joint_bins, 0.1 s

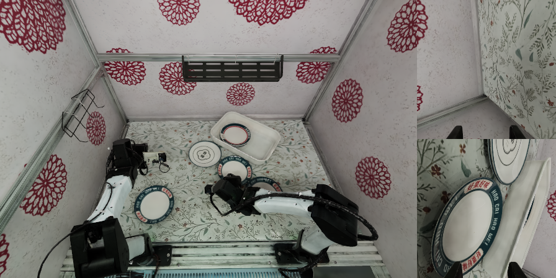R joints 60 93 49 -13 44 -45, 278 -41 101, 82 3 -58, 58 4 82, 35. L joints 11 73 46 -7 12 98, 383 335 193, 85 -8 -52, -52 5 -86, 37. Camera -132 63 881, 64 -1 -77, -1 -100 0

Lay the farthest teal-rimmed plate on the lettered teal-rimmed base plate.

129 129 126 128 129 131 103 128 128 128 128 128 128 104
